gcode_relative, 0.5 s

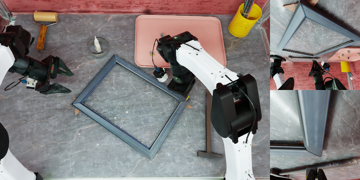R 340 -181 60, -21 -30 -93, 83 -56 0, 2. L 340 222 151, -1 -66 -75, 100 0 -1, 54. Camera 15 13 836, 40 -1 -92, 0 -100 1

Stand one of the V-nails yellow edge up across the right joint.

T1 G91 G1 X-1.3 Y-2.4 Z-14.4 A0.0 B0.0 C-0.1 S0.0
T2 G91 G1 X0.0 Y0.0 Z0.0 A0.0 B0.0 C0.0 S54.0
